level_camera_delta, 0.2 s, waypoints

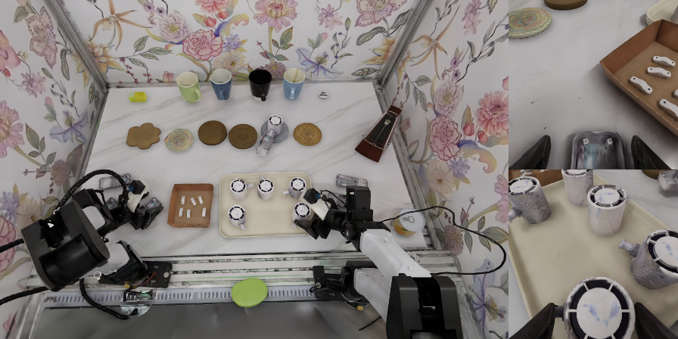R 153 832 327, -70 59 41, 52 2 85, 71. L -325 859 377, 57 54 63, 74 0 -67, 69. Camera 878, 0 87 50, 100 0 0

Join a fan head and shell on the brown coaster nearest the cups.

R499498504502500500501 L502510493496499501501
